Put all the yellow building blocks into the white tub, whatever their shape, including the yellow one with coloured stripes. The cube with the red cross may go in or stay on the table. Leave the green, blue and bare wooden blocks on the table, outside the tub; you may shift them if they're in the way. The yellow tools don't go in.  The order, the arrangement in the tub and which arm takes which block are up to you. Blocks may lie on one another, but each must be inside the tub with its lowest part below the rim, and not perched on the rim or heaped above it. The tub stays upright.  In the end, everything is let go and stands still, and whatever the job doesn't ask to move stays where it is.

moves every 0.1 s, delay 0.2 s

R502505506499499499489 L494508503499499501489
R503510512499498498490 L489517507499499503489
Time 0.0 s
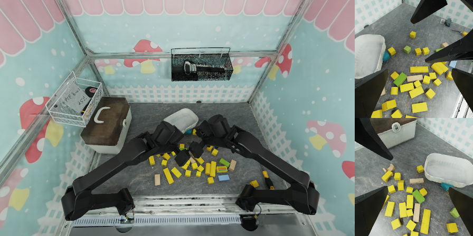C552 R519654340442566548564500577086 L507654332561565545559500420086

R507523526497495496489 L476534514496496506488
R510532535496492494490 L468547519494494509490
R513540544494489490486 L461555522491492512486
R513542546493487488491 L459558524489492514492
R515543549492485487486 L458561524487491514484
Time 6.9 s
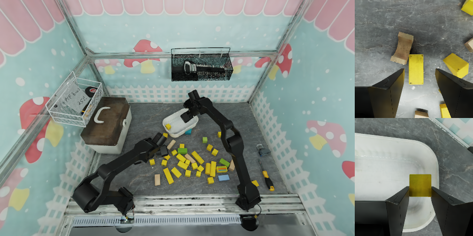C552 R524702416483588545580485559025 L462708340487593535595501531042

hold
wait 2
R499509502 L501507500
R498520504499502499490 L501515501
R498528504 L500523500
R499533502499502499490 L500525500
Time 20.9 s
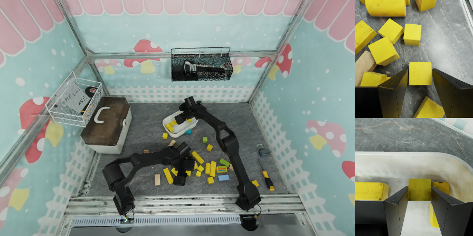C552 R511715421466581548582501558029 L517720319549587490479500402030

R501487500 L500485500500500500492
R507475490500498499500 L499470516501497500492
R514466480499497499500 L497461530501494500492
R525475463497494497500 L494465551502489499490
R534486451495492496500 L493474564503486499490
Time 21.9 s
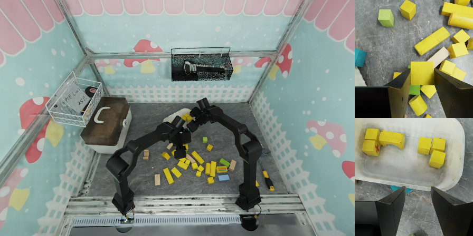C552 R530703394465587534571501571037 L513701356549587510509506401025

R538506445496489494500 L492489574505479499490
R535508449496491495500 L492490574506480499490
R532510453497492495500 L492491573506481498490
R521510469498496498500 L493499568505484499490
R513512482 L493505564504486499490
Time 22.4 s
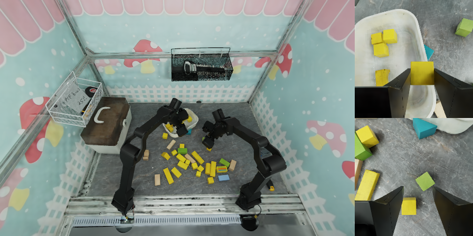C552 R549706367469593520556501583041 L509697393542584533543514411025

R504507493 L495511544502491500490
R502502498 L497514526501495500490
L499509511
L500504504
hold
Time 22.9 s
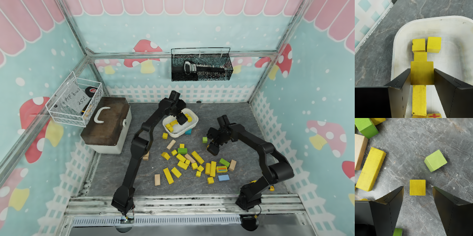C552 R553709360469593518554501584041 L506702415536583544558517420025

hold
L500507501
L499516502
L499527502498500501490
L499534501496500502490
L500529501496500502509
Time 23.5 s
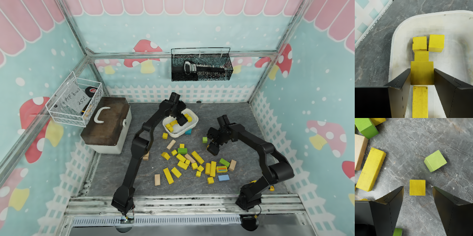C552 R553709360469593519554501584041 L506706416535583544558517421025

L500520500497500502500
R499508500 L500508501499500501514
R499516500 L500502500500500500510
R499523500 L499493500500500500505
R500524500 L500485500
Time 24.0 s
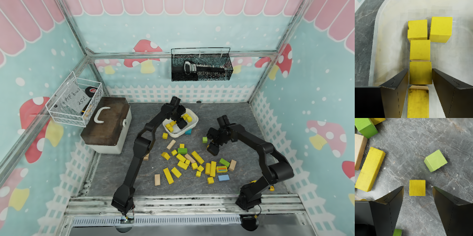C552 R553711360469593519554501584041 L505717416533585540558515420035

R500520500500499500493 L502472489501499499500
R501514500500500499493 L504463477501497498500
R500507501500500500481 L503471455499493499500
R501504500500500500484 L500483439496490500500
R500494500500500500490 L494496431494488501500
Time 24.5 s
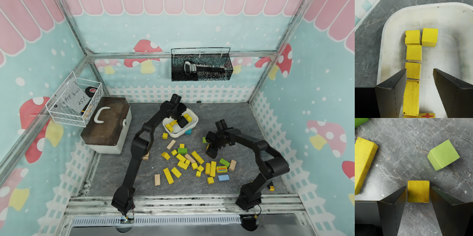C552 R553720360469593519553501585030 L506705409534585541560514422036

R500488499500500499492 L491502431494487501500
R495473508500502500492 L493505431494486500500
R490463516500504500492 L497505431494485500500
R479462531500508500490 L508505432495484499500
R471468543500511500490 L517505434495484499500
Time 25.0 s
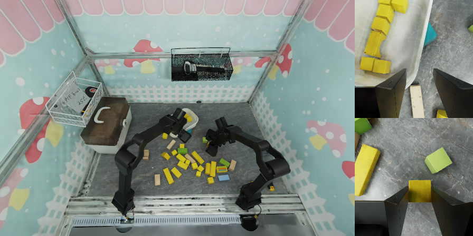C552 R552713362469593519554501584026 L505703375523589540576509436036

R466475551501513501490 L528505437495485498500
R464480552501514501490 L535504440495486498500
R464485553501515501490 L539503442495486498500
R464487553501515501490 L541503444496487499500
R469495547501512501490 L535506446497489499500
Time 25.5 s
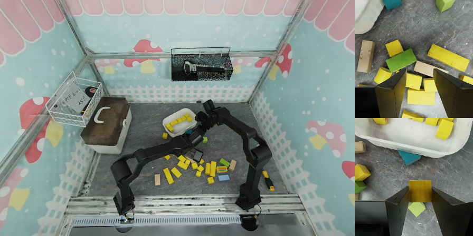C552 R536700385473593526570500571025 L517704343515591538590503457036

R473501540501509501490 L529507448497491499500
R482507527501505501490 L517510464498495499500
R489509518501504500490 L508511479
R495507508 L502507492
R498503502 L501503498
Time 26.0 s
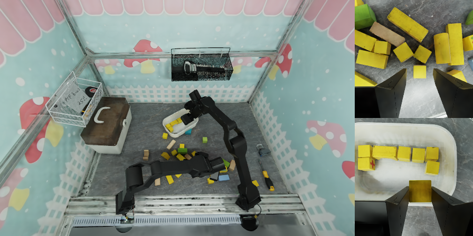C552 R522699405477592531581500559025 L532707320511593536596500471036

hold
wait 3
R499509502499500500490
R498519504
R498530503498500499490 L500508500
R499536502 L500517501
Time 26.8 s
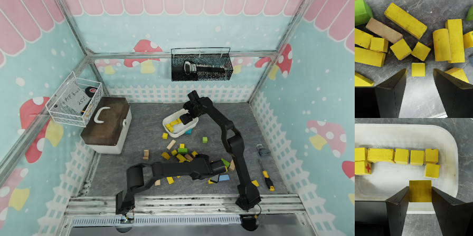C552 R521703407478592531581500558024 L532709319511592536596500471036

R499529501499501499509 L500524500
R500520501 L500526500
R500508500500500500514 L500522500500499500494
R500503500500499500510 L500516500500499500494
R500493500500500500505 L500507500500500500480
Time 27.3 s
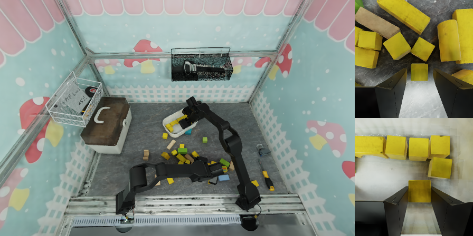C552 R521716407479593530582500557029 L532718319511592537596500471034

R500485499 L499503500500500500484
R509473489500498500500 L499492500500500500490
R517465480500495500500 L499484500499500500492
R531472465500490500500 L493470516500503501492
R540485453500487500500 L487461530501506501492
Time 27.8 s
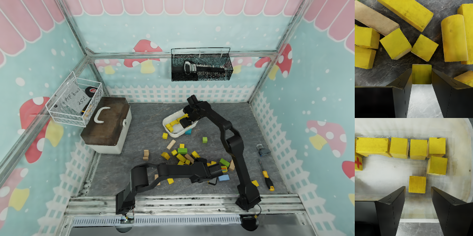C552 R523709404479593529581500559036 L532719319511592537596500472021

R544498446500484499500 L479465550502510501490
R544500446500482499500 L474475561502514501490
R544503445500480499505 L470484568502517502490
R544503446500480500505 L471488568503518502490
R545505446500479500505 L471490568503519503490
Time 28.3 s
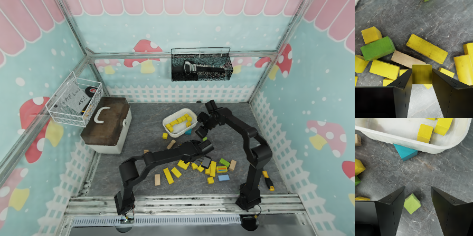C552 R543702380472593522563500577037 L523705340515592535590502457020

R545504445500478500500 L471490568503519503490
R545503446500478499500 L471491568503519502490
R544503445500478499500 L471491568503518502490
R544503445500478500500 L473496564503516502490
R545504445499478500500 L474500561502514501490
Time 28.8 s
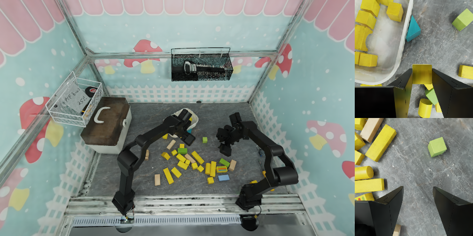C552 R567703353466593510531501595041 L508700375523592532572507431020

R545503445499479500500 L482505543501509501490
R545503445500480500500 L489507528501506501490
R544504445500481500500 L496505511
R544504445500482500500 L498502504
R541504449500485500500
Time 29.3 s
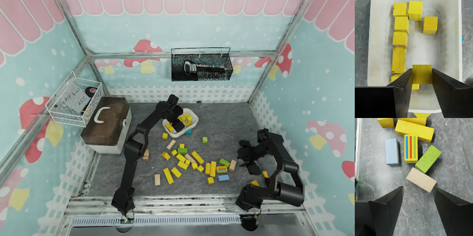C552 R590705326463593497495502600041 L498702397526592530559509420020

R538506452500488500500
R526509467500493500500
R516512481500496500500
R506508493
R502503497
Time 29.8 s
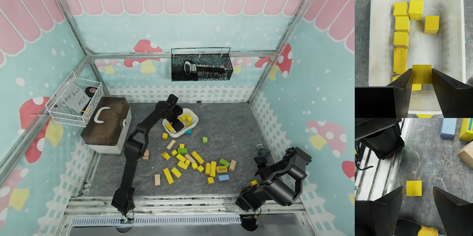C552 R608708304465593490475501597041 L498702398527592530558509419020

hold
hold
hold
R499507500 L499508503
R498514500 L498516507
R498522500 L499526506
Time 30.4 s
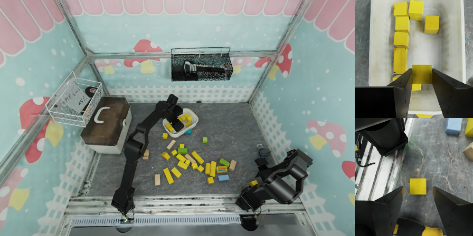C552 R609710303465593490474501596041 L498702398527592530558509419020

R499525500 L498533504
R499520500500499500493 L500526501500500500509
R500514500500499500493 L500518500
R501507500500500500479 L500507500500500500514
R500504499500500500484 L500503500500500500510
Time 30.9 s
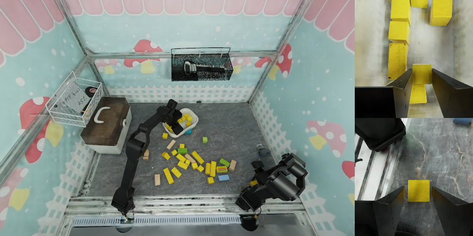C552 R608719303465593490473501596036 L497715400527592530559509420021

R499493500500500501489 L500493500500500500505
R500484500500500500491 L500486500
R491471513500503500492 L498474487499496499500
R481463525500506500492 L497466474499491499500
R468469542501511501490 L495474454498481499500
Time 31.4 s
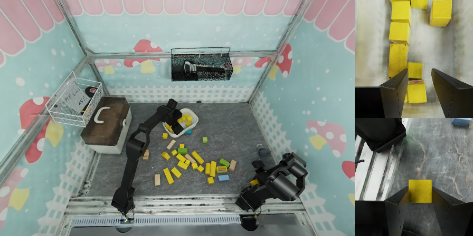C552 R608716304465593490474501596026 L497712399526592529559509420031

R461478553502514501490 L493486441498474499500
R457487559502518501490 L492498436497469498505
R456491559503519501490 L492502438498467497505
R456494560503521501490 L491505440498466498505
R456494561503521501490 L492505441498465498500
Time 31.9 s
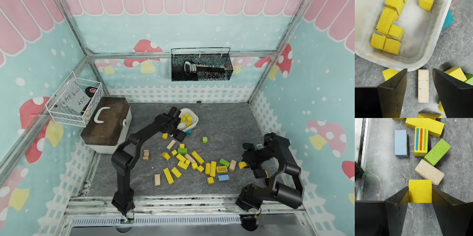C552 R590704327463593500496499600025 L494702374515592536585506448035

R456494560503522501490 L491505440498465498500
R456494560503523501490 L491505439498466497500
R457494560503523500490 L491506438499467498500
R457494560503523500490 L492506437499467498500
R457494560503523500490 L492508439499472498500
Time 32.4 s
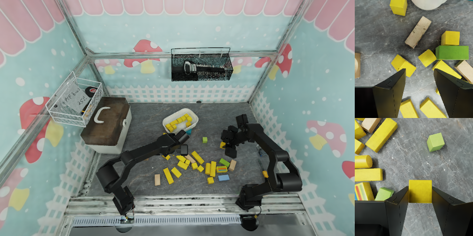C552 R567702357466592518534494594025 L491704343495593538600503506038

R457494559503523500490 L492508441499477498500
R457494559503521499490 L494510460500487499500
R458493560503520499490 L497512478500494500500
R460497556502517499490 L498508493
R463500551501514499490 L499502498
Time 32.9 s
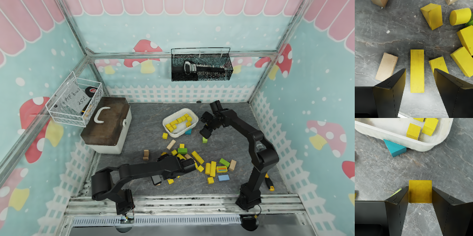C552 R545699387477591534567489574025 L488708317484593534590500543038

R474503536501510500490 L500500500
R484504523501506500490
R494503511
R498501503
hold
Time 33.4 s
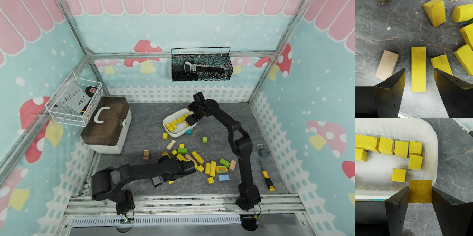C552 R531700406485591540579487560025 L488709316483593534590500544038

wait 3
R493504506500501500490 L500510500
R487507513500502500490 L500520500
R489522512500503499490 L501528501
R494534508 L501531501
R497531504500501500508 L500526500
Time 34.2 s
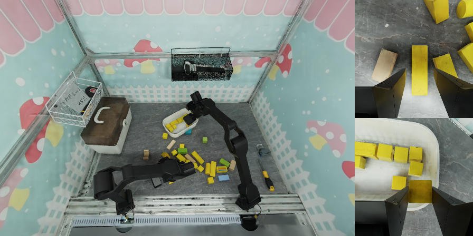C552 R528703410486591540580486559025 L488714316483593534590500544038

R500521501 L500518500
R500509501500501500514 L501508500500500500479
R501503501500501500510 L501503501500500500479
R500491500500500500505 L501493501501500500490
R500484499 L502484501501500500492
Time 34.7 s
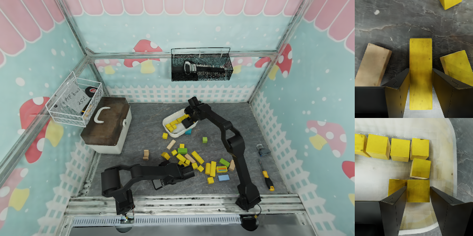C552 R527714411487591540581486557035 L488724316483593534590500544026

R503475479500502501500 L502471514500505499492
R508472460499504501500 L501461528500511498492
R511482441498506502500 L495466546501520498490
R514492431498508502500 L489474558501526498490
R515502426497511502500 L485483562500531498490
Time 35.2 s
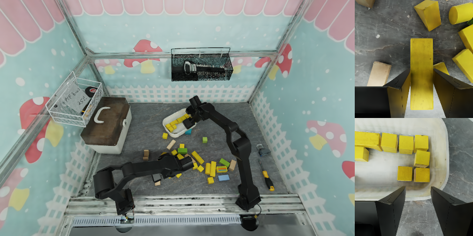C552 R529704400488591540583487555035 L488712324488593535594499535025

R515504426497512503500 L485486560500533498490
R514505426497512503506 L492489560500534498490
R515506426497512503506 L500490561499535498490
R514504427498512503500 L515489559499536498490
R515505426498512503500 L526490555499536498490
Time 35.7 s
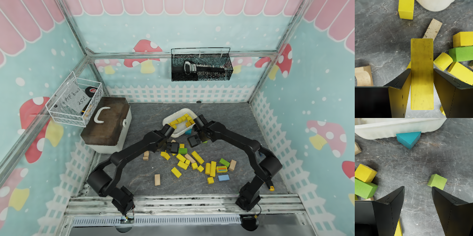C552 R537703363491592537592493539040 L482705354510594533598496481024

R514505426498511503500 L535492550499533499490
R515505426498511503500 L537494547498530500490
R514506430498509503500 L532498541498524500490
R513507434499508502500 L525501535499518500490
R509510454499505501500 L515503525500512500490
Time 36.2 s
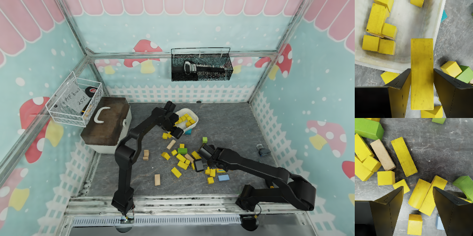C552 R544705326494593536598499520041 L495702380528595517572491431024

R506512474500503501500 L508504517500507500490
R502507490 L503502508
R501502497 L501501502
hold
hold
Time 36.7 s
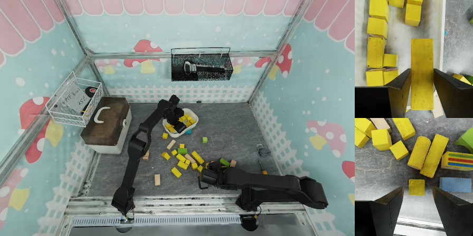C552 R548709309495593536599500514041 L501704390530595511561490421024

hold
hold
R499507500 L502507506500501500490
R498515500 L503515512500502500490
R499522500 L504526509
R500525500 L502533505500502500490
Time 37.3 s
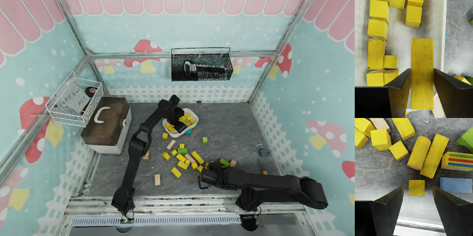C552 R548711310495593536599500514041 L501706391530595511560490421024

R500520500500500500493 L501528502500501500509
R500514500500500501493 L501519500
R500507500500500500481 L500508500500500500514
R501504500500500500484 L500503501500500500510
R500493500500500500490 L499493500500500500505
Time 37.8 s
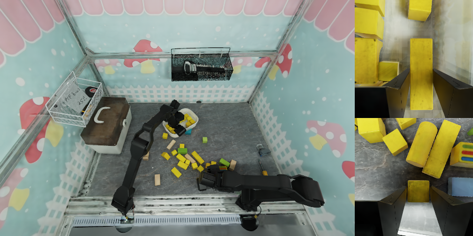C552 R547720310494593536599501514030 L502718393531595510559489420029

R500484500500500500492 L500486499
R497470516500498500492 L497472498502494498500
R494461533501497500492 L494462497504489497500
R495466555502494500490 L486465493508480495500
R499478567502492500490 L480472490511474494500
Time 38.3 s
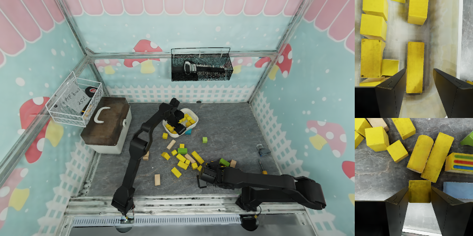C552 R547712314494593536599501515025 L501710392531594513562490422036

R504487574502491500490 L473484488513469494500
R505490574502490500490 L468491485514468495500
R502492575503490500490 L465499483514471497505
R497493575503489500490 L464502483513473498505
R485492572503489501490 L474507488508483499500
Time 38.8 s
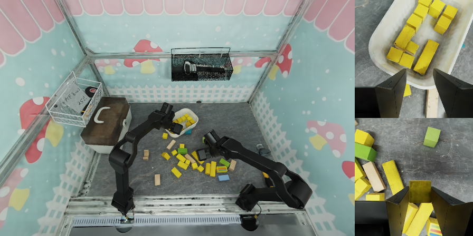C552 R547703348489592537596500529024 L489700386524585547591497458037

R477492570502489501490 L484512492503492500500
R468492562503489501490 L495508496
R465493556503490501490 L498503499
R471496540502493501490
R480497526501496501490
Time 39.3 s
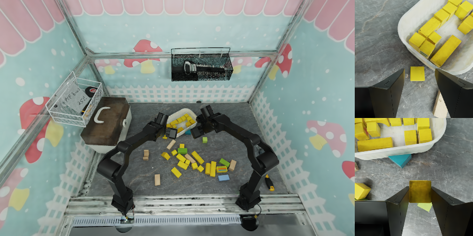C552 R537700382480590539589500546024 L480703381513580559597500478041

R491499511
R497500504
hold
hold
hold
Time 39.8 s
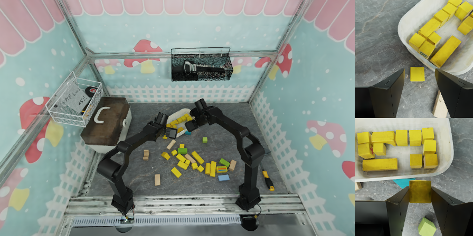C552 R530699392478589539587500550024 L480703381513580559597500478041

hold
R495502507
R491503514500499500490
R483505529501497500490
R477508540500495500490
R475515544502494500490 L500511500
R475522543503494501490 L500522499
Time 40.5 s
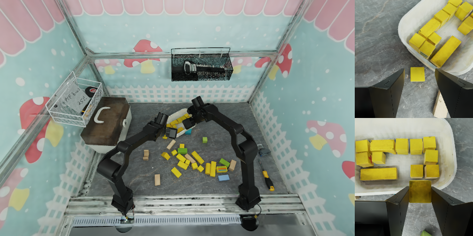C552 R524701400477589538585500553024 L480702382513580559597500478041

R484527528501497500490 L499534499
R492528513 L499540500
R498521503498500499509 L500532501500499500494
R499515502 L500522500500499500494
R500507501499500500514 L500510500500500500481
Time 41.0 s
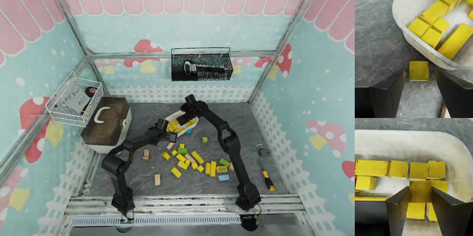C552 R516713414474589538581499558024 L480716381513580559597500478038

R501503500499500500511 L500505499500500500483
R500492499500500500505 L500499499500500500489
R501483500 L497498498499500500492
R504472483502500501500 L497496497499500500492
R508466466 L497495497500500500492
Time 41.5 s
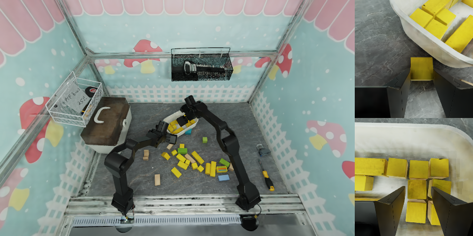C552 R516714414474590536581500558036 L480719381513579559598500478026

R512477446501499501500 L498490498
R516490435 L498484499
R516502429 L499464499
R517504427500499501500 L500447499
R517507426 L509439507500509500490
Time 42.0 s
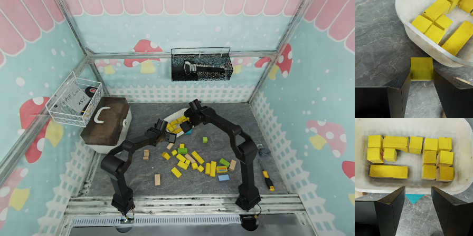C552 R522703391473589537581500559036 L479713381513580559598500478026

R517508427501499502500 L518439515501518501490
R516508431 L528470526501526501490
R516510434 L535501533501529501490
R512512454 L528516526500523501490
R507513474 L519513517500515500490
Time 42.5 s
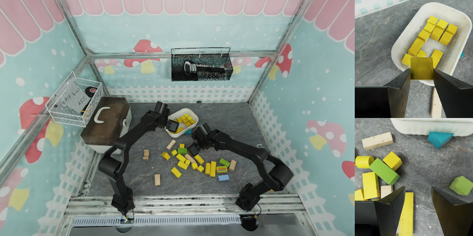C552 R530706354470588538579501561036 L487690389528579555589501454025

R503508490 L508506507500507500490
R501503497 L502503502
hold
hold
hold
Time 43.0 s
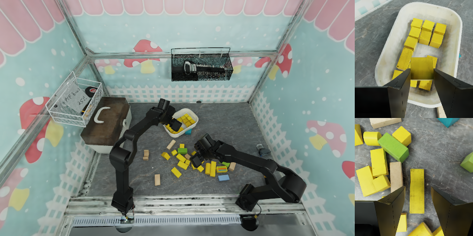C552 R533709344470587538580501561036 L493695395537580548578500438025

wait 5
R500509501
R500519501
R500528501 L506504506500503500490
R500532500 L512510511500507500490
R500526500 L520522520501515501490
R500518500 L525533524501523501490
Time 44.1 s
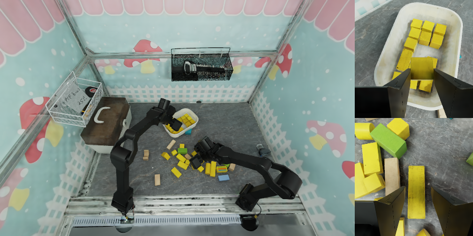C552 R533717345470587539580501560036 L495696396539580547577500436025

R499509499500499500480 L518536517500518501490
R499504499500499500480 L509534508500509500490
R499493499500500500490 L503524503500502500509
R500486499500500500492 L500516502
R500472512500500500492 L499508501500500500514
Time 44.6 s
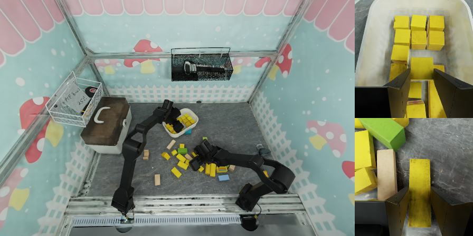C552 R533723345470587539580501560025 L502712404548580536559501419025

R501462525500500500492 L500503500500500500510
R509464544 L500492499500500500505
R517473556 L500483499
R522482563501501500490 L495471485499493500500
R522485563 L489465470498485501500
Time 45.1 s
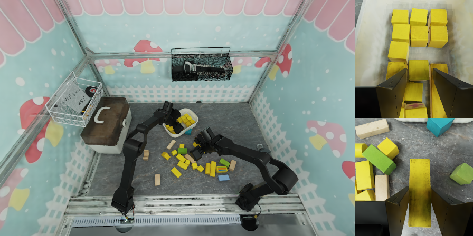C552 R535709357470587539580501560025 L502713404548580536559500419035

R510488565 L477480455496474502500
R498488567 L467494449496467502500
R479489563500501500490 L488505447495463502500
R468490559501501500490 L513507448494462501500
R465494552502500501490 L536508453495466500500
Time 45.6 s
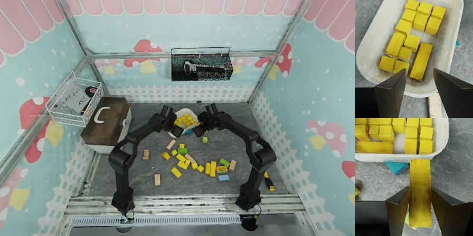C552 R539702390470587540581501559024 L494703385529583548585500447036

R469498546 L543510459495470499505
R480502532501501500490 L530512472497481500506
R489502520 L514513482499491500500
R496502509 L502509494
R499501503 L501503498
